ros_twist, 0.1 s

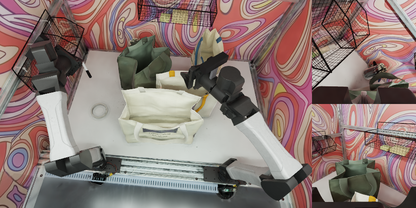R 311 -62 388, 77 63 -12, 63 -77 1, 50. L 323 369 382, 88 14 -45, 42 -68 60, 8. Camera -155 27 961, 48 3 -88, 9 -100 1

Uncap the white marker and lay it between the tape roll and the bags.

right_twist: {linear: {x: -0.017, y: 0.144, z: -0.012}, angular: {x: 0.01, y: 0.00, z: 0.28}}
right_gripper: {position: 0.047}
left_twist: {linear: {x: 0.011, y: -0.040, z: -0.007}, angular: {x: -0.32, y: -0.28, z: 0.12}}
left_gripper: {position: 0.000}
